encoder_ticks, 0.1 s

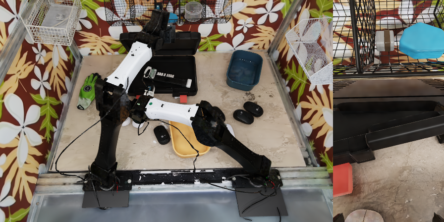R joints 65 145 128 -58 44 75, 330 134 66, 70 -13 -70, -26 -96 -7, 85. L joints -27 127 131 -33 -22 -12, 583 75 287, 89 -4 -45, -5 -100 -1, 84. Camera -186 44 869, 52 1 -86, -2 -100 -2
2787,3702,3507,1384,2550,2904,85,1739,3498,3535,1676,1802,1908,84

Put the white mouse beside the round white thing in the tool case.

2793,3720,3528,1347,2530,2936,86,1739,3498,3535,1676,1802,1908,95
